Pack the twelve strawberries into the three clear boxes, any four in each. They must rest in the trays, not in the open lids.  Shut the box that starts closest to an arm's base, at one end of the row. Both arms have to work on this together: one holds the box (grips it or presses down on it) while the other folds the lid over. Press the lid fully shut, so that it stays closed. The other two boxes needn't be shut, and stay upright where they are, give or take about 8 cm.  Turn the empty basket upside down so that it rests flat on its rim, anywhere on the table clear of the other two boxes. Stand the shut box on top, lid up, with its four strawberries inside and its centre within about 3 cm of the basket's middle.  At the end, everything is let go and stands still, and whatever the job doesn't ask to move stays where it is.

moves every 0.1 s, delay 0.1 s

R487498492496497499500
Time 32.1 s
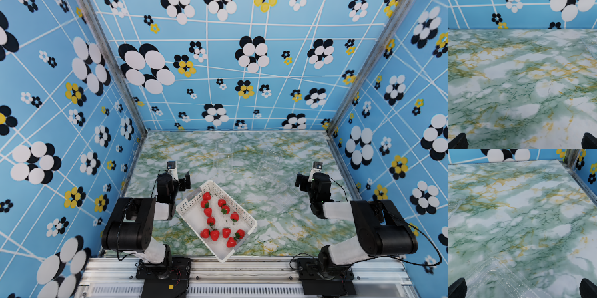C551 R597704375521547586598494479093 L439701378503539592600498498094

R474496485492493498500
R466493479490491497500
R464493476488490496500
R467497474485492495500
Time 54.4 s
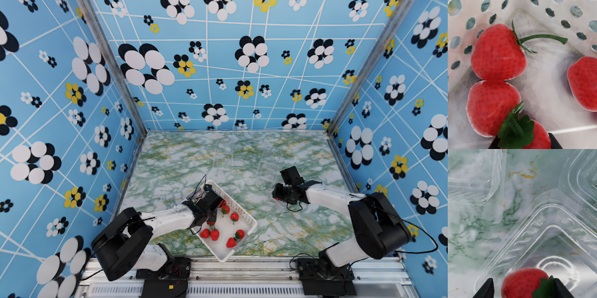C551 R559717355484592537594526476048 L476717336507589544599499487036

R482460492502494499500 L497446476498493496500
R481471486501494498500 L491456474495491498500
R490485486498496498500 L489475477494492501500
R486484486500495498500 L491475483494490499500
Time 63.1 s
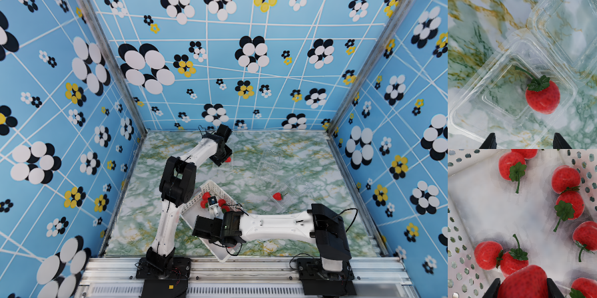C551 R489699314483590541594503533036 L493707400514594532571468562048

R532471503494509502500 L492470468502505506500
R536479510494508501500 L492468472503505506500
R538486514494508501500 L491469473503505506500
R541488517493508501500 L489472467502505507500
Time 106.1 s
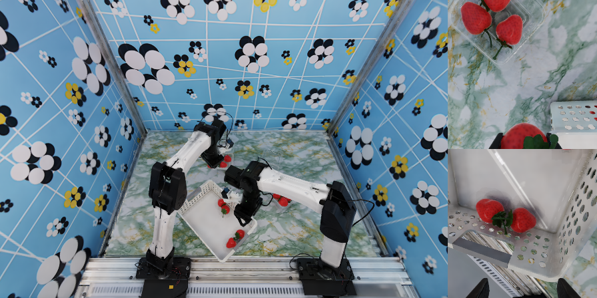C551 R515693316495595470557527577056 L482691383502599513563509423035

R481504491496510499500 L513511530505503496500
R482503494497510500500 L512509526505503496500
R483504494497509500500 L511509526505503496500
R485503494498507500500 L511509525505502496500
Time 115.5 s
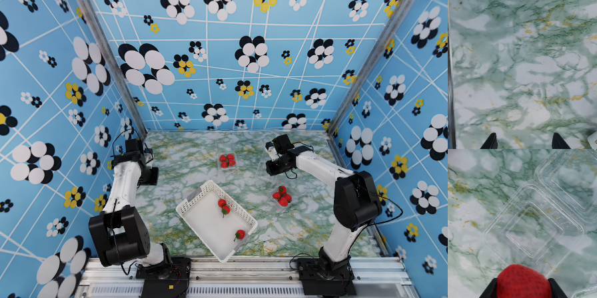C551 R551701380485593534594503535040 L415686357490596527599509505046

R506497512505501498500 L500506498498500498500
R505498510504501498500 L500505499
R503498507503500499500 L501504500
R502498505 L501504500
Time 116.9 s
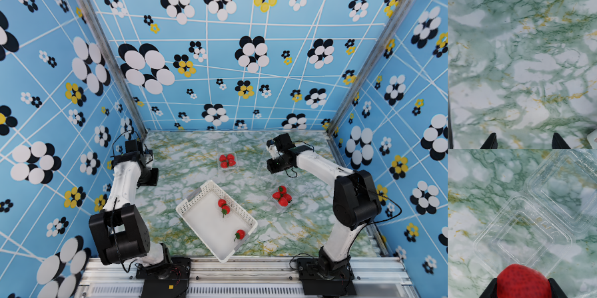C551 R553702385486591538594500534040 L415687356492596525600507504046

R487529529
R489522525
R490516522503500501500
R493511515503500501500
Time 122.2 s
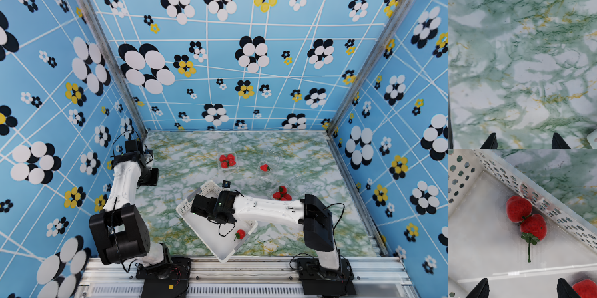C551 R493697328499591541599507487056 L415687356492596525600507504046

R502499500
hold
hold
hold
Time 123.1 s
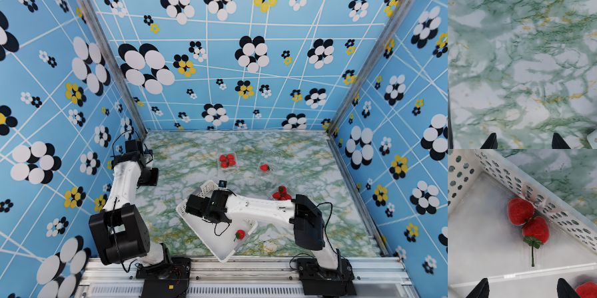C551 R491700330506591541599500485056 L415687356492596525600507504046

R517539515491506489500
R516536512494504494500
R512530508495502498500
R509529506496501500500
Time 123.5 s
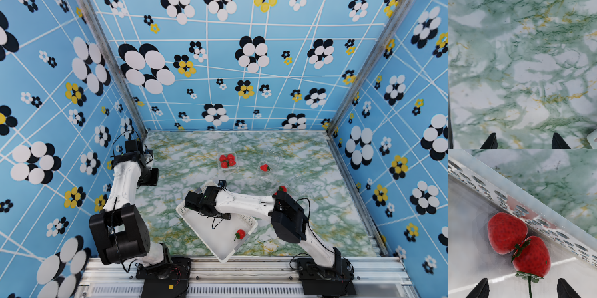C551 R494712336519592535597488478056 L415687356492596525600507504046

R505524505497500500500
R504521505497499501500
R503515503497499500495
R504511501497499500495
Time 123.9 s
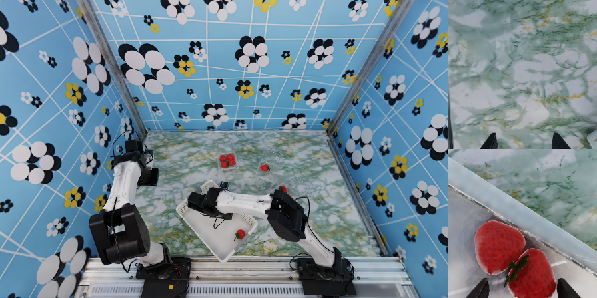C551 R495717337519592535597488477056 L415687356492596525600507504046

R503508501497499500494
R504507500496499499494
R505507500496499499494
R505507499496500499494
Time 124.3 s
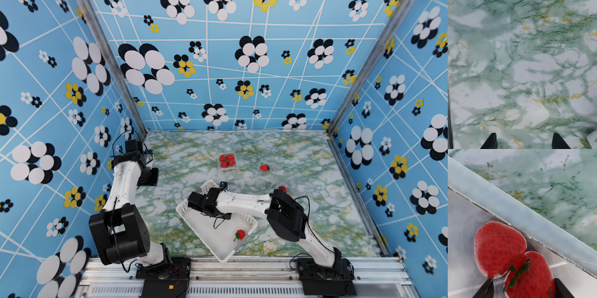C551 R495718338518592535597489478047 L415687356492596525600507504046

R505507499497500499494
R504505499498500499494
R502503498498499499494
R500501499499500500494
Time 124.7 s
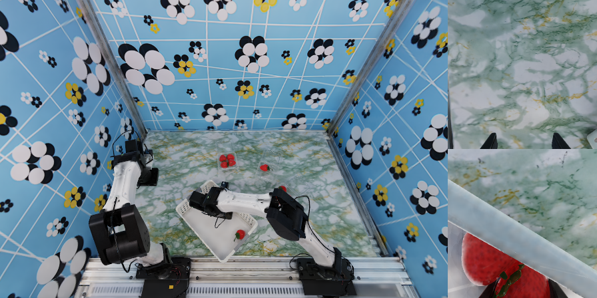C551 R496719338519593533597488478040 L415687356492596525600507504046

R500500500500500500494
R500500500500500500494
R500500500500500500494
R500500500500500500495
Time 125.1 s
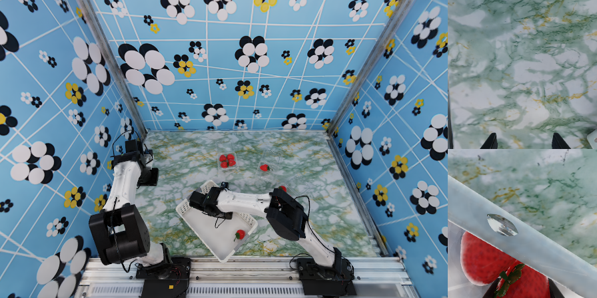C551 R496720337519593532597487479036 L415687356492596525600507504046

R500500500500500500507
R496479493
R492459486500499500500
R488440480499496500500
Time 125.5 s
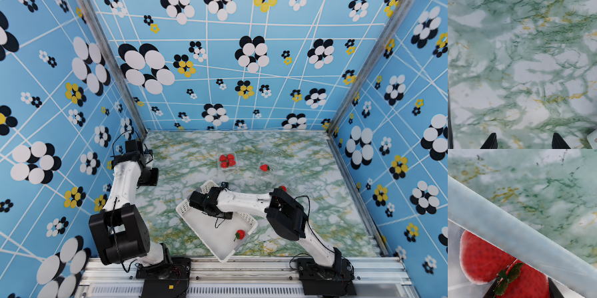C551 R496718337520593532597487479035 L415687356492596525600507504046

R487430475499493501500
R497433476498489499500
R507438481497487498500
R523451498496486498500
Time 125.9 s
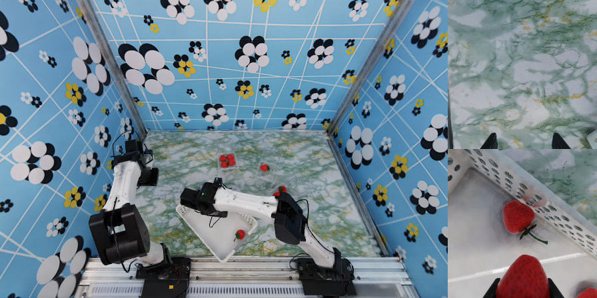C551 R490702333516593532598488486035 L415687356492596525600507504046

R531458511497485500500
R529467514498487501500
R528476522499488503500
R524483525500487504500
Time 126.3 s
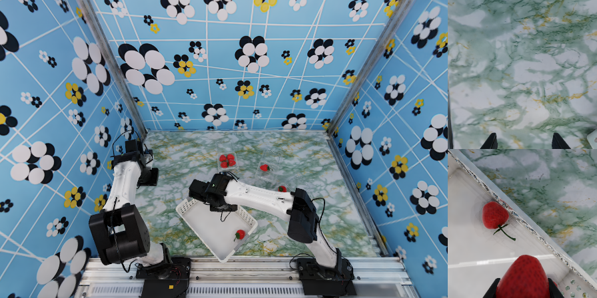C551 R499694335516594529599484498035 L415687356492596525600507504046

R526487525499486504500
R525484529500486506500
R524483531501486507500
R523483530501485507500
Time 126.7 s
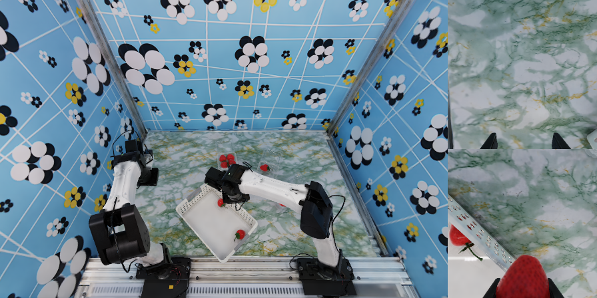C551 R510695342515595527598482507035 L415687356492596525600507504046

R523486530501485507500
R523488529501484507500
R523490529501484506500
R522491529502484506500
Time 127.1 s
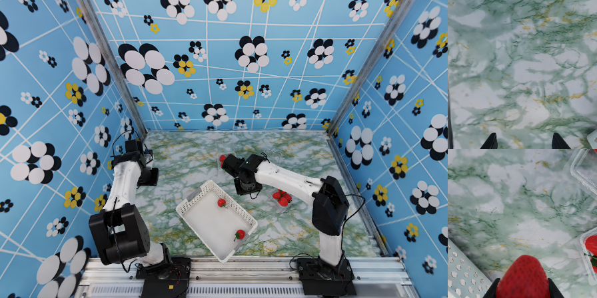C551 R523695352511596524597484519035 L415687356492596525600507504046

R521491530502484507500
R522491530502484506500
R522491531503484506500
R522491531503484506500
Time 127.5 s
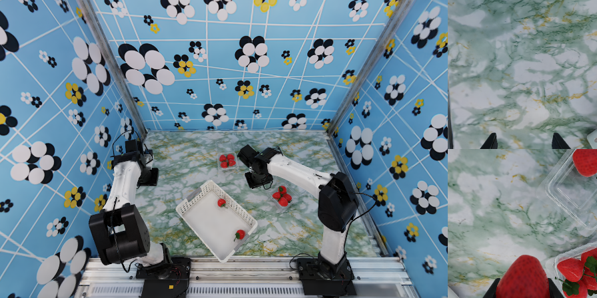C551 R534698362508597521594486530035 L415687356492596525600507504046

R522491530503483506500
R522491531503483506500
R522492531503484506500
R520494528503484505500
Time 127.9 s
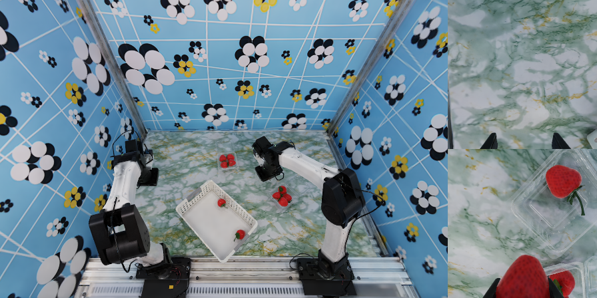C551 R545699371503598520591489541035 L415687356492596525600507504046

R511495522503487504500
R506496520502488504500
R504497519502489503500
R503495520503490504500
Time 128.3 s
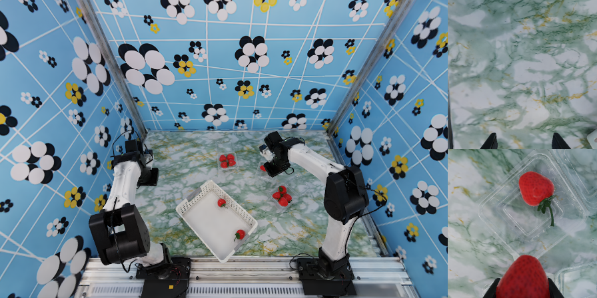C551 R553701376500598518586490549035 L415687356492596525600507504046

R504493519503492504500
R503491517504494504500
R500491516504494504500
R499492513503495503500
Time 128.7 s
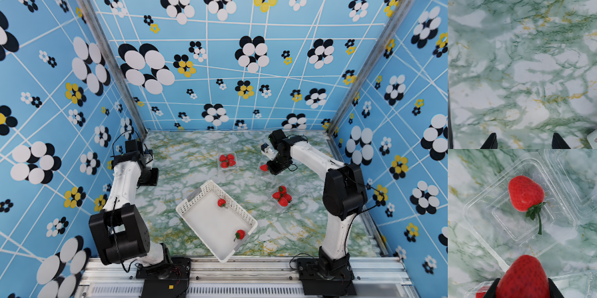C551 R556702380499598517583492555035 L415687356492596525600507504046

R498492514503495503500
R499492513503496503500
R500492512503496503500
R498492509503497503500
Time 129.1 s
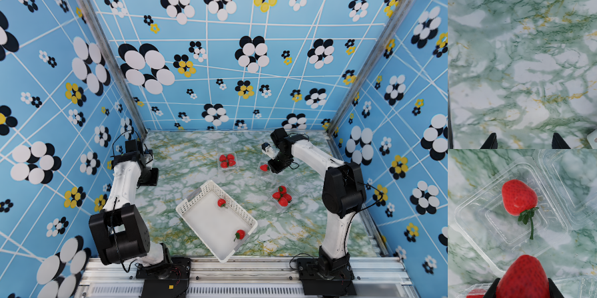C551 R558702382498598517581492557035 L415687356492596525600507504046

R496491508503498503500
R494491507503498504500
R494491507503499504500
R494491507503499503500
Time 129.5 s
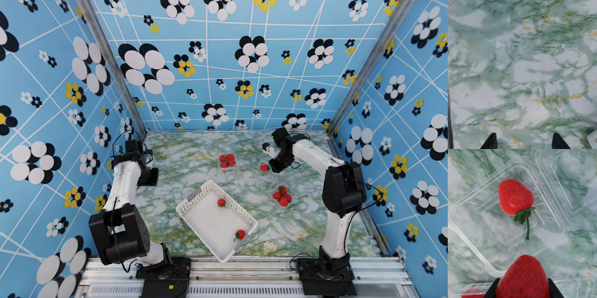C551 R559702382497598517581492559035 L415687356492596525600507504046

R494491507503499503500
R495492506503499503500
R496495503
R498497501
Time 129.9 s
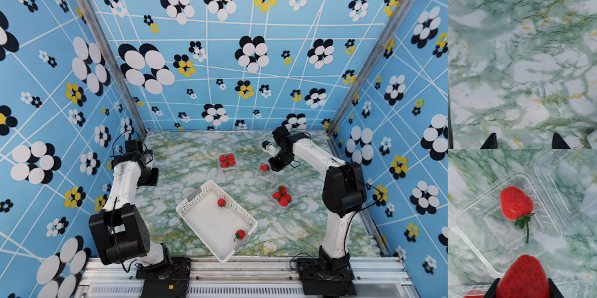C551 R558701384495598519580493559035 L415687356492596525600507504046

R499498501
R499498501
R500498501
hold
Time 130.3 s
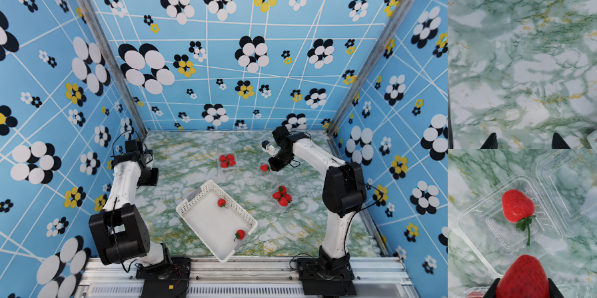C551 R557701384494598519580493559035 L415687356492596525600507504046

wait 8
R501510506505505503500
R501522513509509506500
R501530518513512508500
R498529525516514509500
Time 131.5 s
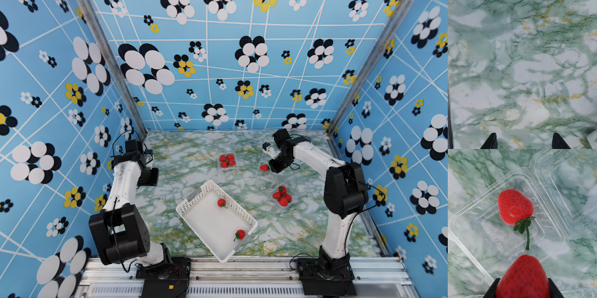C551 R558706384493597522582493557035 L415687356492596525600507504046

R495521527516512509500
R494512528516511509500
R495507524512508507500
R497507517508506505500
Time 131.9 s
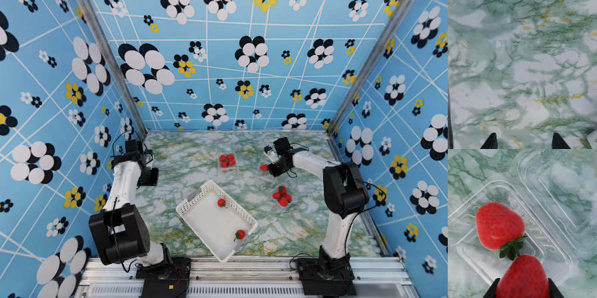C551 R558715388490594533588492548035 L415687356492596525600507504046

R497505511505504503514
R498506506502503502511
R499507503500502501506
R499507502
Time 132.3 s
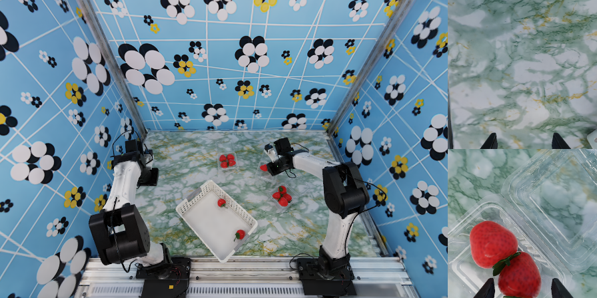C551 R558714391489591539589492545047 L415687356492596525600507504046

R499507501
R499507501
R496489496498501500500
R493472490497500500500
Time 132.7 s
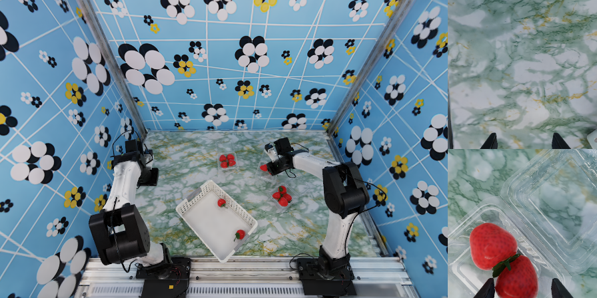C551 R558714391489591540589492544047 L415687356492596525600507504046

R487467478494498498500
R481463470493496498500
R478467466493494498500
R478475461492494497500
